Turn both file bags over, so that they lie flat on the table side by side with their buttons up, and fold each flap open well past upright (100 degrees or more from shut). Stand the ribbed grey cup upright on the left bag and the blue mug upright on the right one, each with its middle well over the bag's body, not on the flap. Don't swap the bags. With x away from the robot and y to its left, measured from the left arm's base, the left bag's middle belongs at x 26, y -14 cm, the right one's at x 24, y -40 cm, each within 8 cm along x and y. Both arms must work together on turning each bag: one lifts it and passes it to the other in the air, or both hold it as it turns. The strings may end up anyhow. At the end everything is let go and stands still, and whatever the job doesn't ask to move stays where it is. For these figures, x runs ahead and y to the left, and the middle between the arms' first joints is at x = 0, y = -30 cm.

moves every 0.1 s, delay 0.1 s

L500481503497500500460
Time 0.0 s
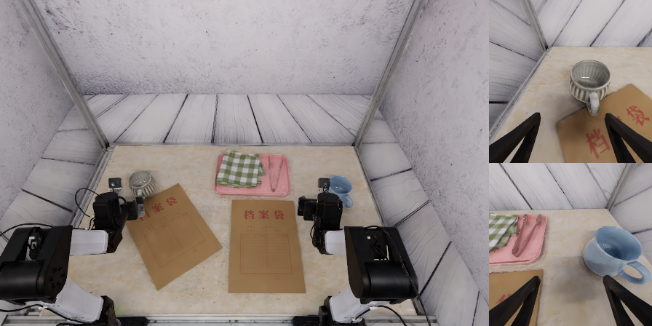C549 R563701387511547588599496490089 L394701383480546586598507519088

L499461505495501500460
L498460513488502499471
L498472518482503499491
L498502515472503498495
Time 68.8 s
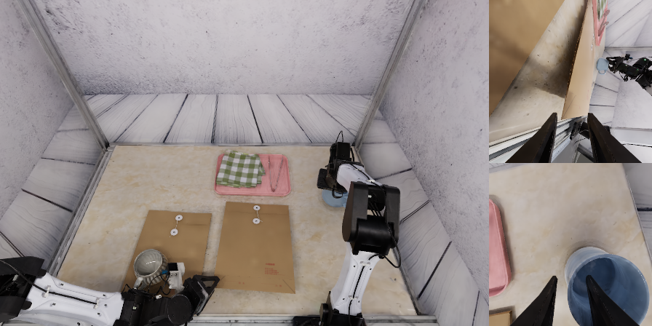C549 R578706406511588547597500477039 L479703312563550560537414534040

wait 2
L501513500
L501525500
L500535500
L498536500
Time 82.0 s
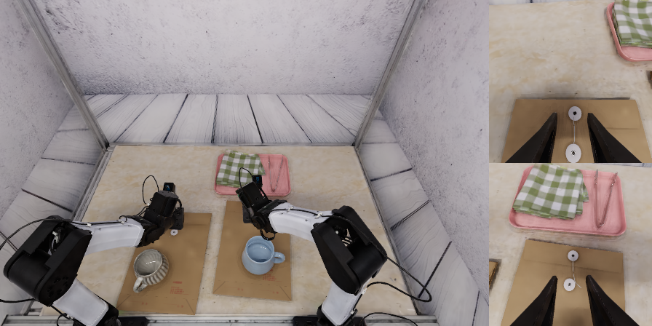C549 R510705379498576565600497505039 L438710375503572569600500496040

R505507520505508501500
R506508518504507500500
R506505516504507500500
R506504514503506500500
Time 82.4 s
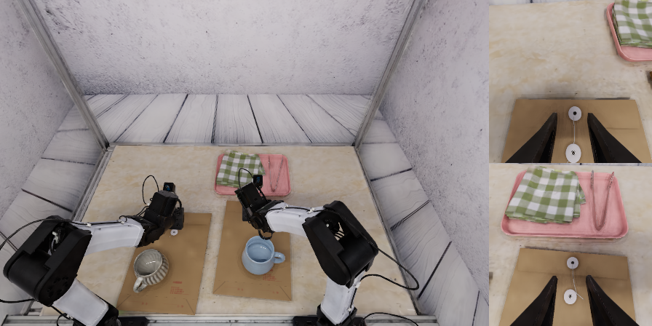C549 R510709382501574567600498501039 L438710375503572569600500496040

R506503513503506500500
R506503513503505500500
R506504513503505499500
R506503512502505499500
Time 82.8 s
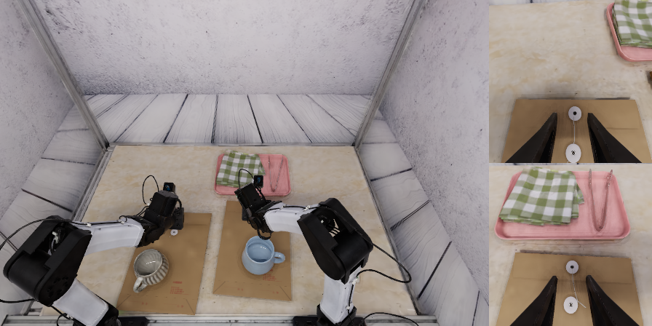C549 R510711384502573568600499498039 L438710375503572569600500496040

R506501510502504499500
R505498508502504499500
R505496508502503499500
R505497507502503499500
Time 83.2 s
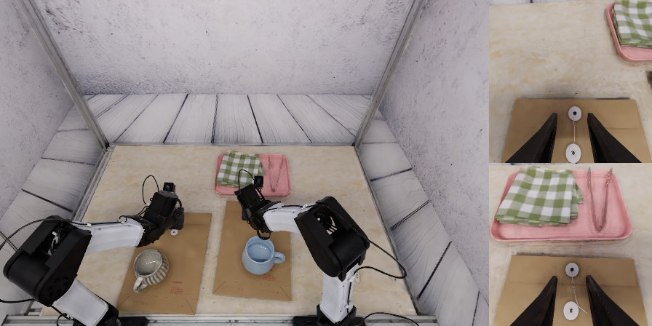C549 R510712384503573568600499497039 L438710375503572569600500496040

R505497507501503499500
R504498506
R503499504
R503501500
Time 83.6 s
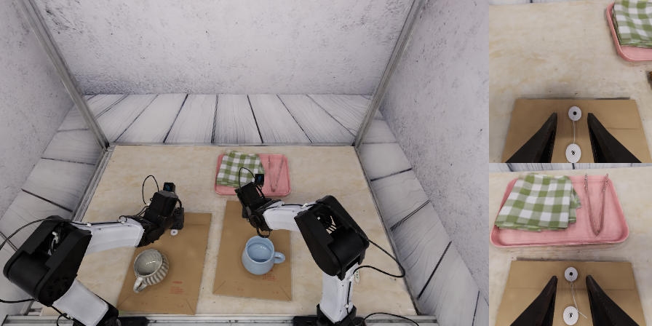C549 R511711386504572570600499495039 L438710375503572569600500496040

R502503498
R502502498
R502502498
R501502498
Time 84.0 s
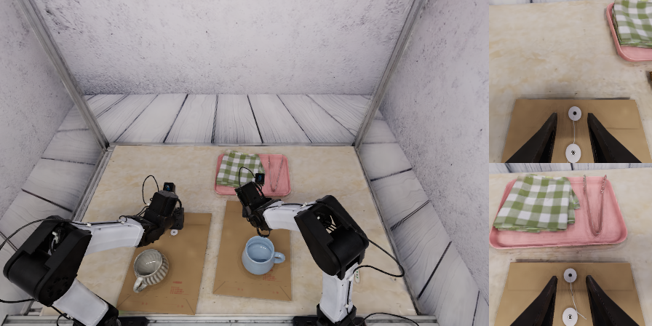C549 R511711387505572569600499494039 L438710375503572569600500496040

hold
hold
hold
R499507502 L502507501
R498512504 L503512502
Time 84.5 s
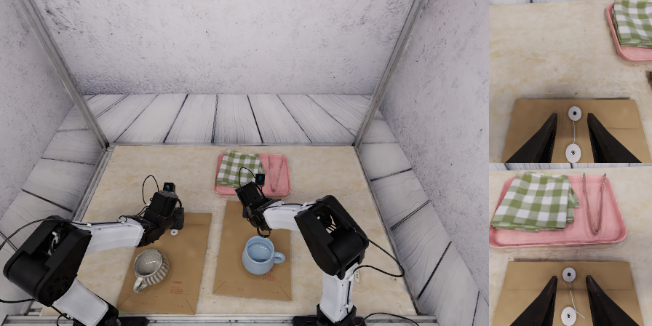C549 R512711386506572569600498494039 L438710375503572569600500496040

R497515505 L504516503
R497508506 L502516502
R496503506503500502500 L501517501500500500500
R496502507504500503500 L501515501
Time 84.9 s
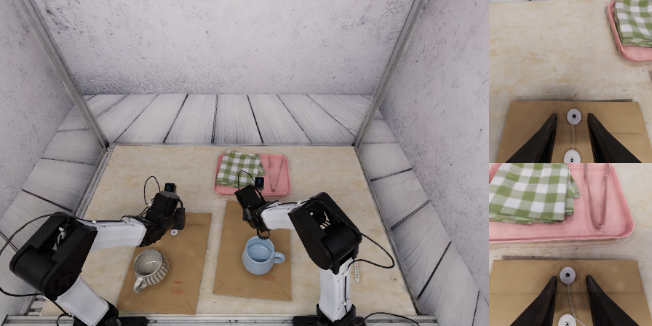C549 R512716386507574567600496494039 L438712377503572570600499496040

R496505506504500502500 L501518500
R497506505503500502500 L500519497
R498506503 L499520495
R499507502 L498521494
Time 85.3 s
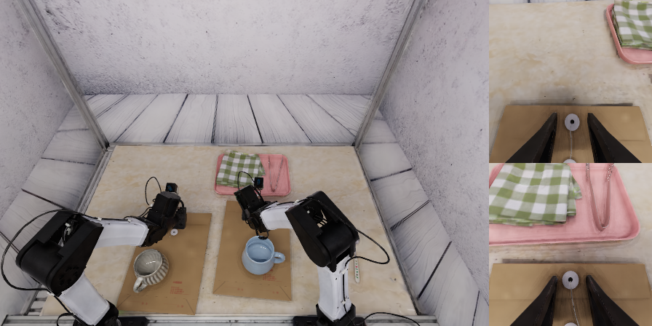C549 R511718388506573568600498494039 L439714378504570571600498496040

R499506501 L498520494497501502500
R500506500 L498518494497501502500
R501504499 L498514494
R501503499 L498513495
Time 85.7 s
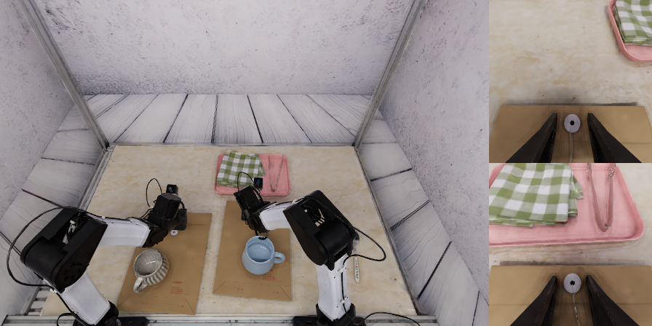C549 R511719388506572569600498494039 L439715378504570571600499496040

R502503498 L498513494
R502503498 L498514494
R501503498 L498512494
R501502498 L499508496
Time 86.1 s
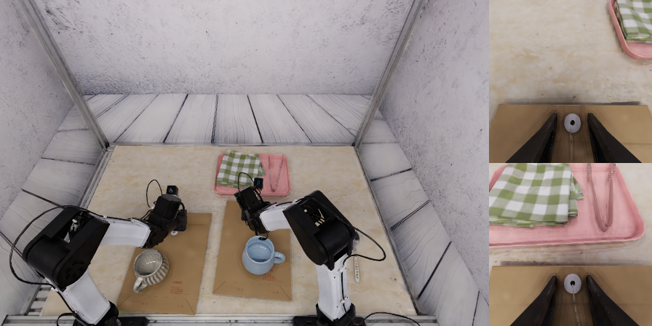C549 R511719388505571570600499494039 L439718377503572570600499496040

R501502498 L500503498
R501502498
R501502498
R501502498
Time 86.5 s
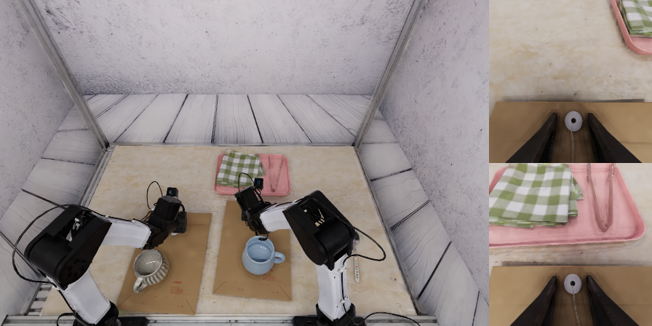C549 R511719389505571570600500494039 L439718377503572570600499496040

R501502498
R501502498
R501502498
R501502498
R501502498
R501502498
R501502498
R501502498
R501502498
R501502498
R501502498
R501502498
R501502498
R501502498
R501502498499500499460 L500500500500500500460
R501502498499500499460 L500500500500500500460
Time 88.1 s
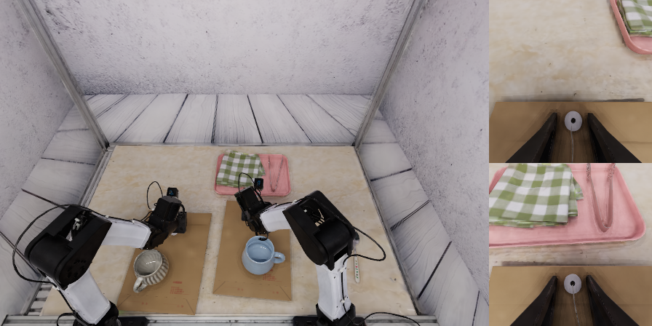C549 R511719389506570571600499492023 L439718377503572570600500495023

R501503498498499499478 L500501499500500500478
R500503498498499499478 L499501500500499500478
R499503498498499499478 L499501500500499500478
R499500499491499500490 L499499500492499500490
R499498500484499501490 L499497501484500501490
R499497500478499502490 L499495501477500501490
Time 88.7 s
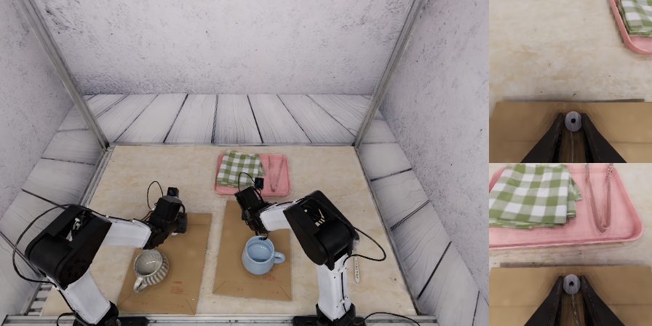C549 R511719389506575566600499492023 L440718377504575567600500495023

R500497499475499502490 L499494499473500502490
R500496499475499502490 L497494499472499501490
R499495499474499502490 L497493498472499502490
R499495499475499502490 L496493497472499502490
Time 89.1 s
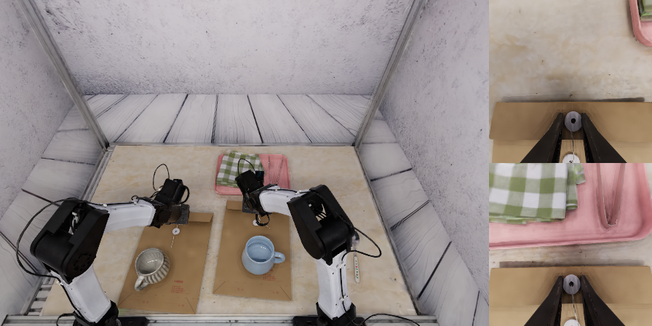C549 R511718389504589545600499493023 L440717379503590544600500494023

R499494499475499502490 L496492496472499501490
R499494500476499502490 L496492496472499501490
R499493500476499502490 L495492496472499501490
R499493500476499502490 L495492496472499501490
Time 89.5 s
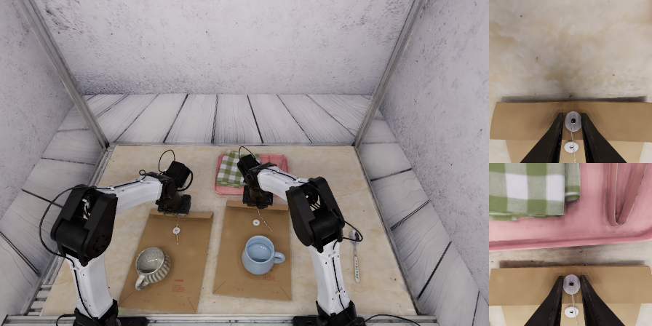C549 R511717390503598519600499493023 L441716380501598519600500494023

R499493501476499502490 L495491495472499502490
R499493501477499503490 L495491495472499502490
R499493501477499503490 L495491494472499502490
R500493500485500502490 L494492492479499501490
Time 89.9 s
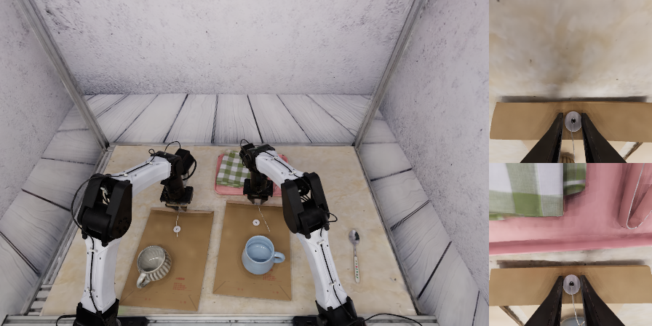C549 R511717391501600493600498493023 L441716383499600493600500495023

R500493499492500501490 L494492489487499500490
R499494499 L494493488492499500490
R499494501 L494493488493499500490
R499494501 L494493488493499500490
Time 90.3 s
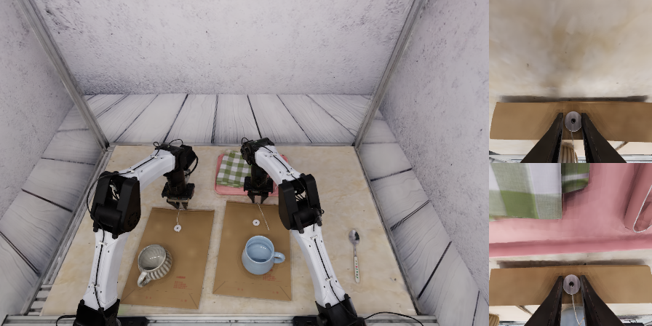C549 R511717391501599486600498493023 L441716384499599488600500495023

R500494502 L494493488493499500490
R500494502 L494493489494500500490
R499495503 L497495491496500500490
R499497503 L499496493
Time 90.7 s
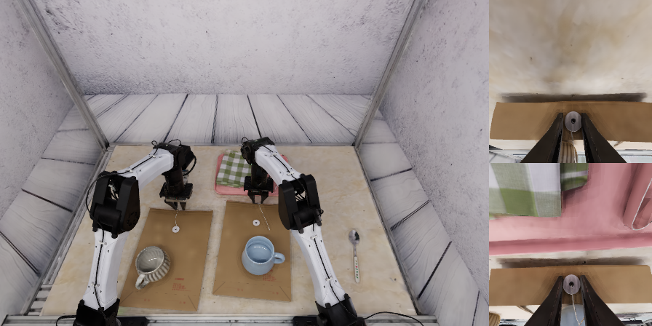C549 R511716391501599485600498493023 L439715382499599483600500496023

R499498503 L500497496
R499499503 L501498498
R499499503 L501498500
R499499503 L501498501
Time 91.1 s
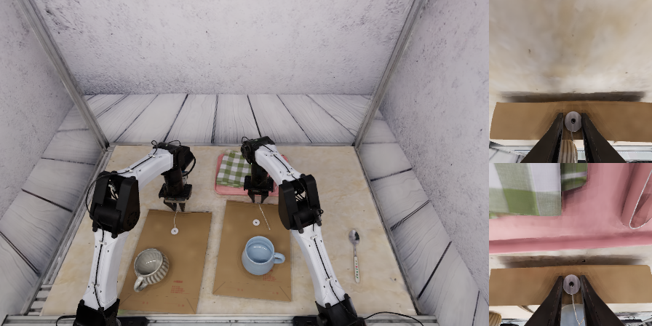C549 R511715391501599485600498493023 L439714381499598481600500495023

R499500503 L501498501
R499500502 L501498501
R499500502 L501498501
R499500502 L501498501
R499500502 L501498501
R499500502 L501498501
R499500502
R499500502
R499500502
R499500502
R499499502
R499499502
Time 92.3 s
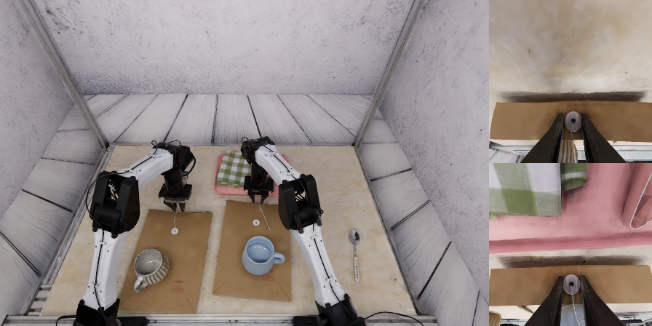C549 R511716391501599485600498493023 L439714381499598481600500495023

R499499502
R499499502
R500499502501500501518 L500499501500500500518
R500499502501500501518 L500499501500500500518
R500498501501500500516 L500499501500500500516
R500498498 L500499503
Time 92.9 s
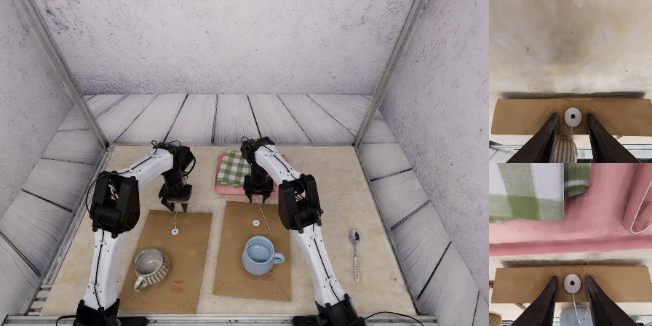C549 R511716392500599487600499493039 L439714380500598480600500496039

R501498497 L500499503
R502498497 L500500503
R502488501507500499500 L499494505509500500500
R502478505515500498500 L499487508517500499500
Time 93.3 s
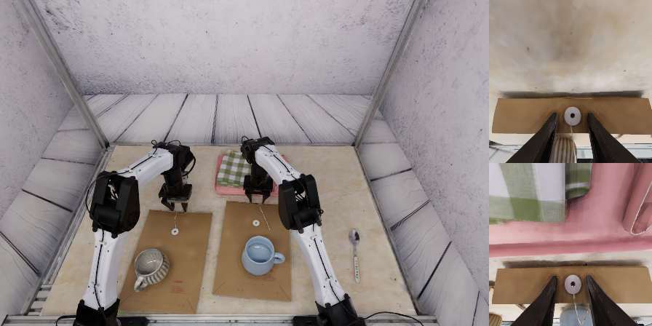C549 R511716392500599487600499493039 L440714380500598481600499496039

R501466504523500498500 L499478506524500499500
R495457507530500499500 L500472508529499499500
R491464498533500499500 L501477502531499499500
R489476492533500499500 L501485495531499499500
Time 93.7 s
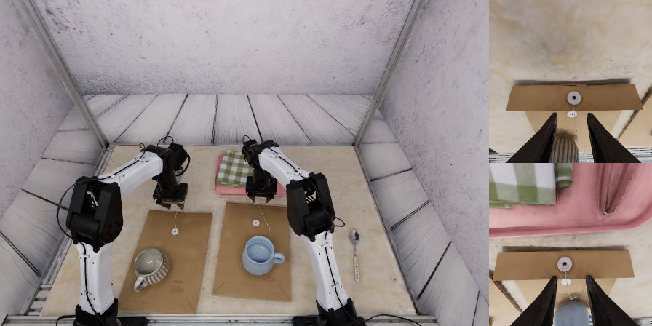C549 R513706386503600506600498494039 L439703377502600504600498495039

R490493487533501499500 L500497487531498500500
R490502488533502500500 L500503486532498499500
R490510498532503501500 L501514490531498499500
R489513506530503502500 L502520496530497498500
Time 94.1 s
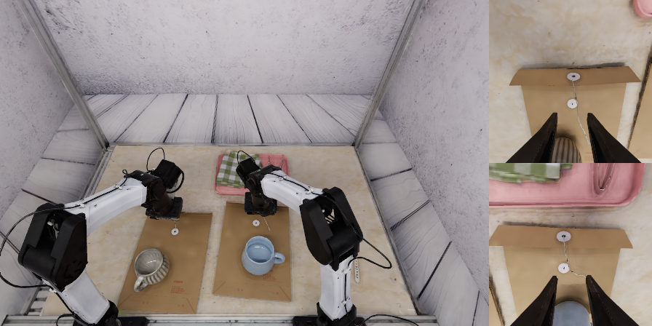C549 R513709372506596528600494497039 L437704363503596527600499493039

R489515518526504503500 L503525510526496498500
R490516523522504504500 L504526518522496498500
R491510531518504504500 L505521529519496498500
R492507536515503503500 L505519532516497498500
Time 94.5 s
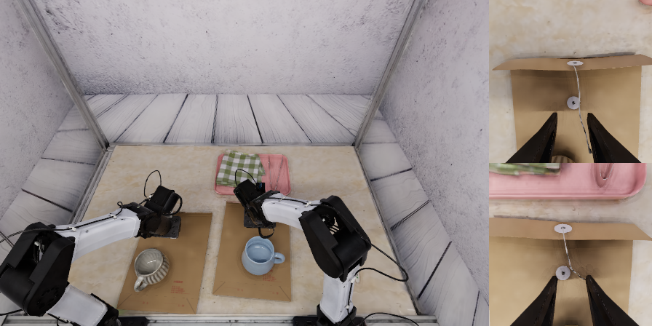C549 R513715373506590543600496495039 L437712361503590543600500494039

R494501539511502502500 L505511537511498499500
R497497540507501501500 L503503538508498500500
R499487545506501500500 L503493542506499500500
R497483546505500501500 L502486546506499500500
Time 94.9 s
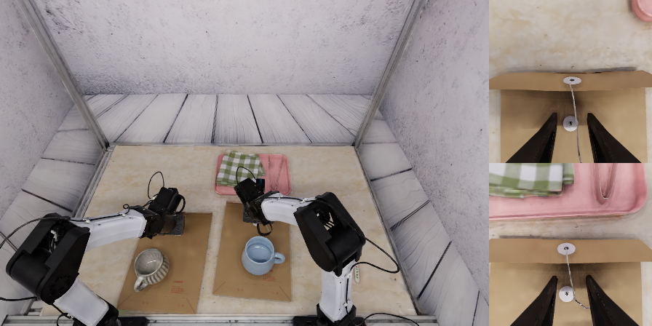C549 R512715382505587549600499493039 L439713369504588548600498495039

R498491542501499500500 L501493544503500501500
R500502538497498499500 L501503538498501502500
R501512532495498498500 L500515531495501503500
R501517527494498498500 L500521527494501503500
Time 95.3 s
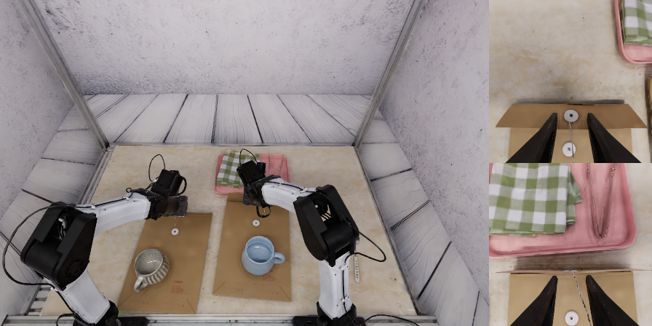C549 R512711394504586551600501491039 L440708382504586551600498496039

R500512519494497499500 L499518521494501502500
R499506516495498499500 L499513517494502502500
R498487505497498500500 L498494506497501501500
R496472496 L498478496
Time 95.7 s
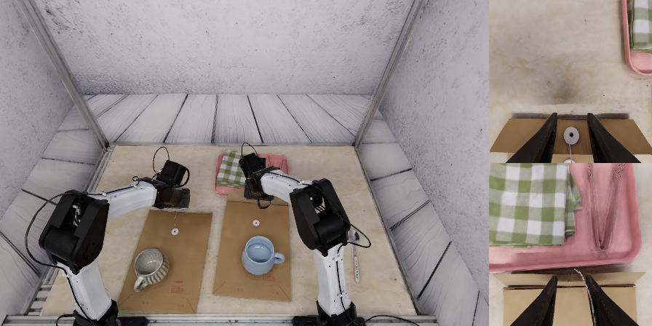C549 R512711400504588546600499492039 L440709389503588547600499496039

R496457483501498499500 L497462482501501501500
R496438477505499500500 L497445475504501501500
R492424474508499500500 L498434473507501500500
R494425471509500500500 L498437470507500501500
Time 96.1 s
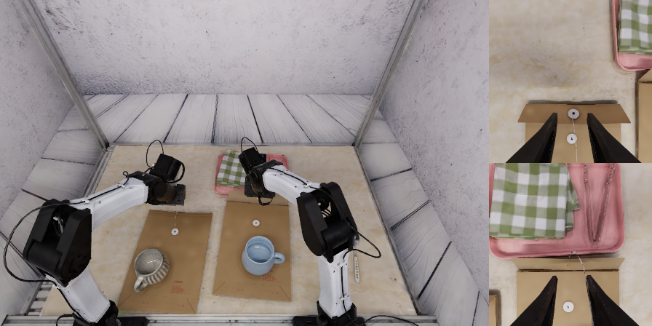C549 R512700394504589546600499494039 L439696383504588548600498495039

R498454480505502498500 L497463480503499502500
R501478492502503498500 L496487491501498503500
R502494501501503498500 L496505500499497503500
R501499504 L497510503499498503500
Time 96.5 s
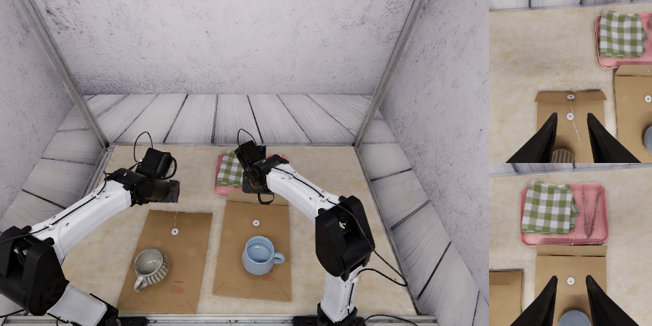C549 R511685387503587550600499495039 L439682375505586551600497494039

R500498506 L498508506500498502500
R499497507503502500500 L499508507
R498497507 L500507507
R498498506 L501506506
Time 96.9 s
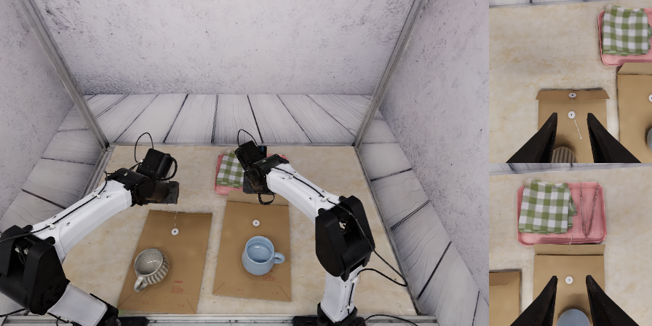C549 R512685387505586550600498494039 L439683375504586550600499495039

R497500505 L501502505
R497502503 L501500503
R497502503
R498501502
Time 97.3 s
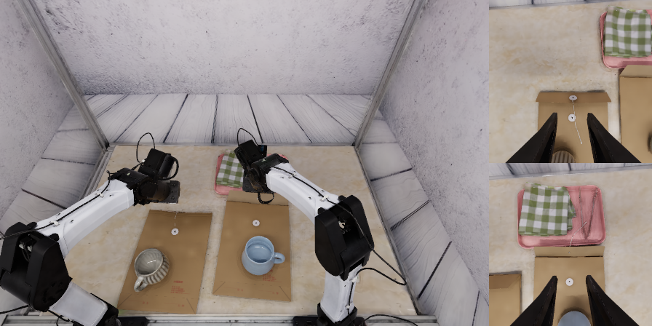C549 R512685388505586551600498493039 L439683377503585552600499496039

R498500501 L500502499
L500502498
L500502498
L500501498
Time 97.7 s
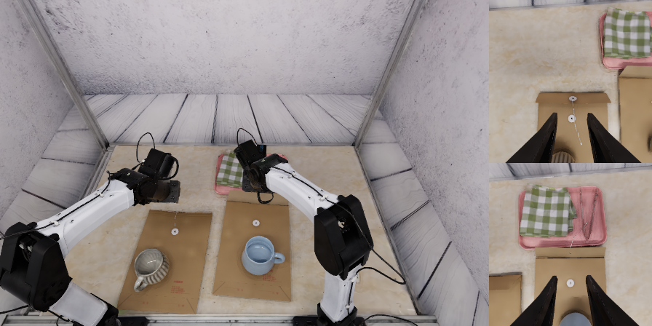C549 R511685388505585552600499493039 L439684377503585552600499496039

hold
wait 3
L500514494
L500528489498500501500
L499533487
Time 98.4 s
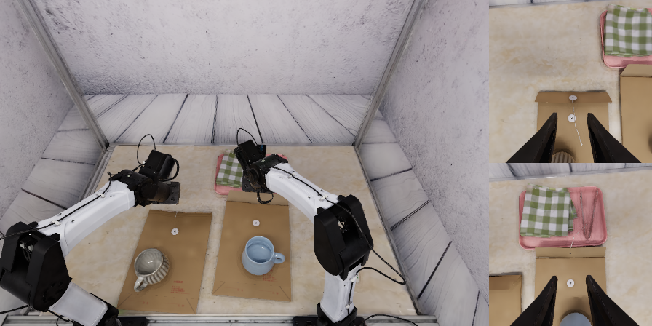C549 R511685388505585552600499493039 L438689374502587549600500495039

L500530489500500500500
L501528493503499498500
L502524495503499498500
L503525498504499498500
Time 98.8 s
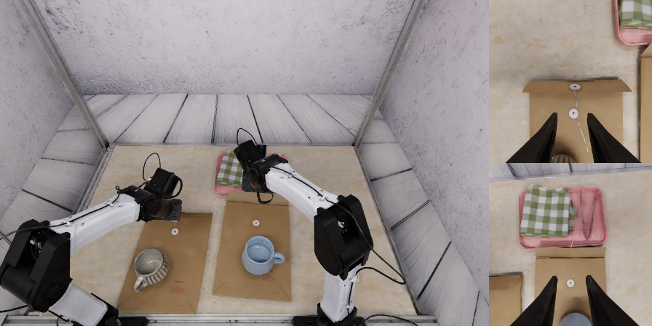C549 R511685388505585552600499493039 L438701368501590544600502495039

L504525502505499498500
L503528505505499498500
L502528507504499499500
L503522513504499498500
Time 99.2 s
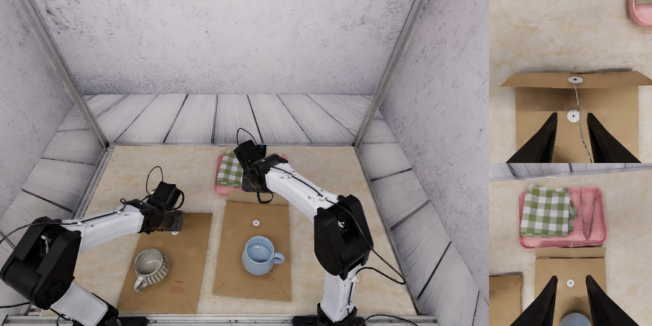C549 R511685388505585552600499493039 L437713365501590544600502495039

L504516517505499498500
L504508521505499498500
L503502523504500499500
L502496524502500499500
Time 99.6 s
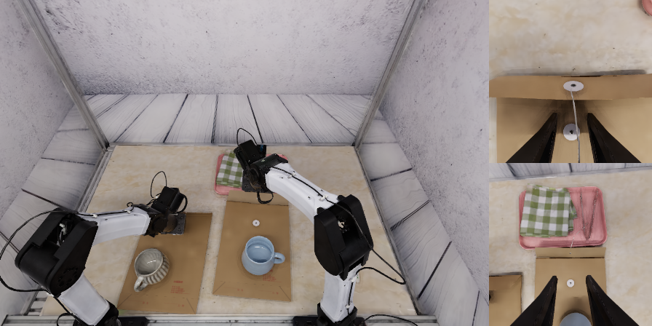C549 R511685388505585552600499493039 L439719368501589545600501495039

L502490527
L502486527501500499500
L502487522498501499500
L501490518496502500500
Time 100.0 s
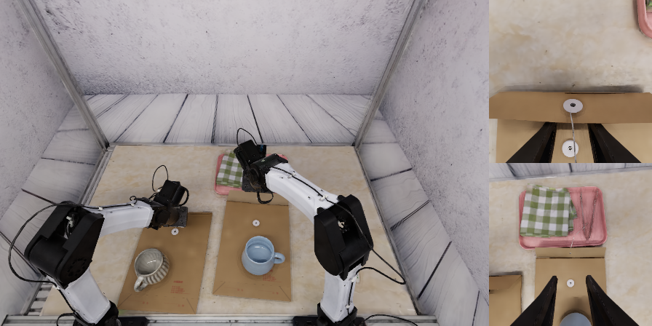C549 R511685388505585552600499493039 L440716376501588547600500497039

L500492517495502500500
L500494516494502500500
L500496516493502500500
L500498517494502500500
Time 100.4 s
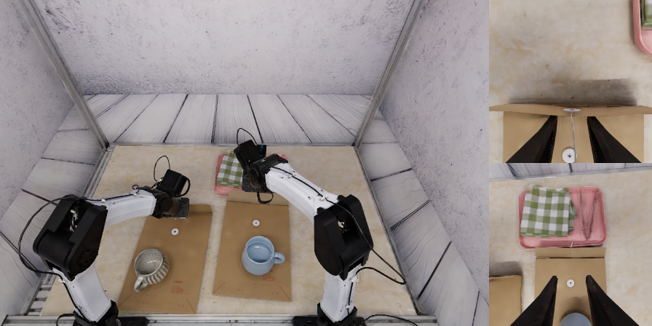C549 R511685388505585552600499493039 L440713382501590544600500497039

L500500516494502500500
L499501510495502500500
L499503508495502500500
L499503508496502500500
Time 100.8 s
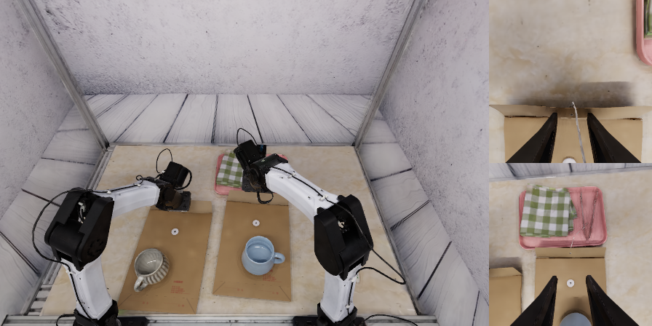C549 R511685388505585552600499493039 L440714386501592540600501496039

L499504510496501500500
L499503508497501499500
L499502507497501499500
L499502507497501499500
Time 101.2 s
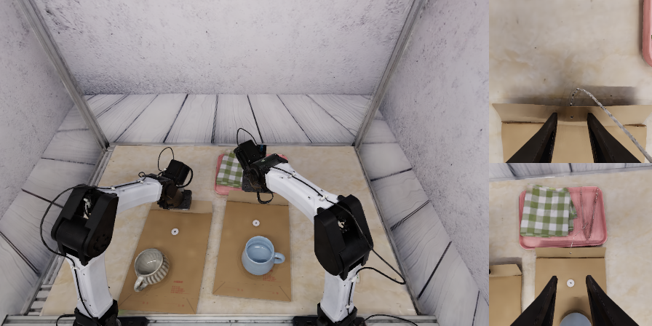C549 R511685388505585552600499493039 L440716387501593538600501496039

L500503509497502499500
L499504509497502500500
L499502506
L499500504
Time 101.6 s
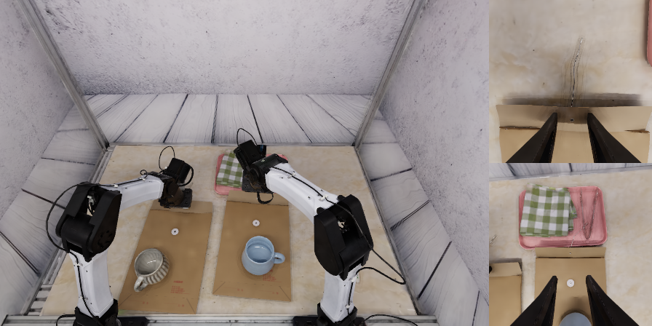C549 R511685388505585552600499493039 L440717389500593536600501496039

L499499503
L499499503
L499498504
L499499503
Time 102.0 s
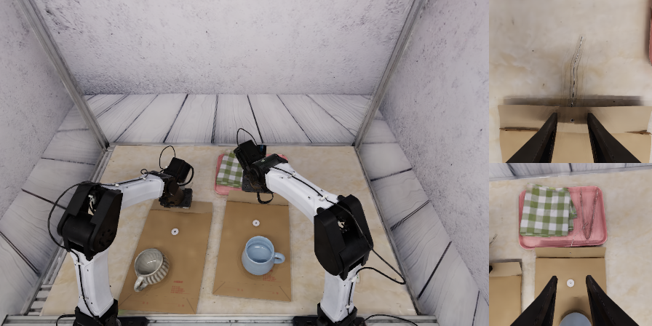C549 R511685388505585552600499493039 L440717390500593536600501496039

hold
hold
hold
hold
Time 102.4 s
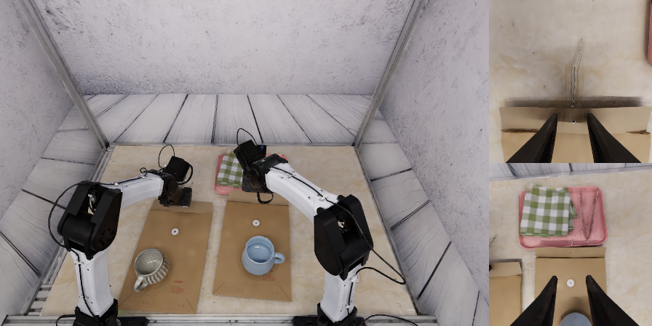C549 R511685388505585552600499493039 L440717390501594535600501495039

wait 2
L500486496502499499500
L500473491504499499500
L499457484506499499500
L499443479508500499500
L498437475509499499500
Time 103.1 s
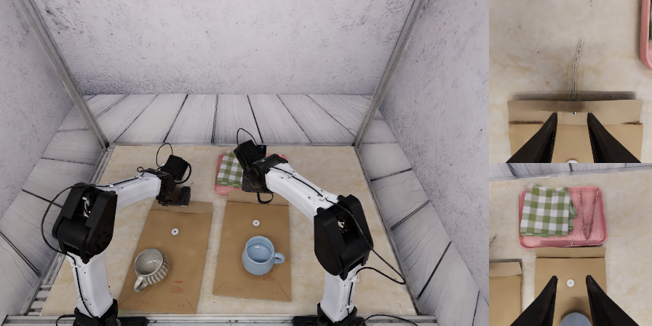C549 R511685388505585552600499493039 L439708388502592538600500495039

L498440472508499500500
L497446469506498501500
L495449468505498502500
L494467476503497502500
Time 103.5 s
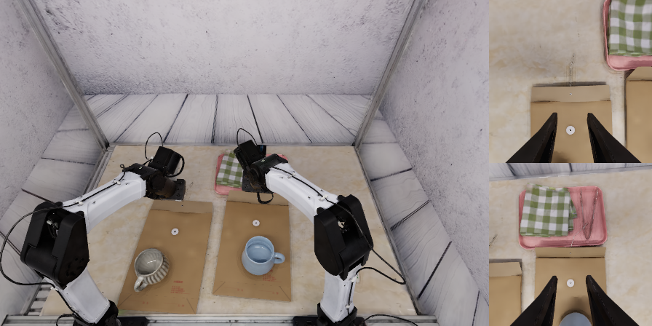C549 R511685388505585552600499493039 L440689381504589546600499493039

L495481485502497502500
L496492493501497501500
L497495496
L498494498502498501500
